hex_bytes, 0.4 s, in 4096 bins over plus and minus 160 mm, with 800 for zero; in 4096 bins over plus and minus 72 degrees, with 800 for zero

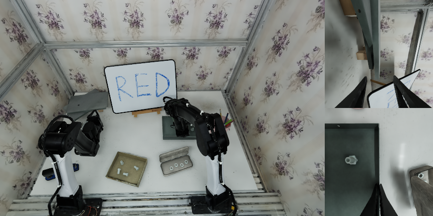R 126 806 485, 27 96 -4, 3 -5 -100, 2. L -390 769 606, -20 8 98, -1 -100 7, 50. Camera 863, 0 76 65, 100 0 0

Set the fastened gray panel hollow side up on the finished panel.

8057F88047FA8047FAFFF800800800800800800732
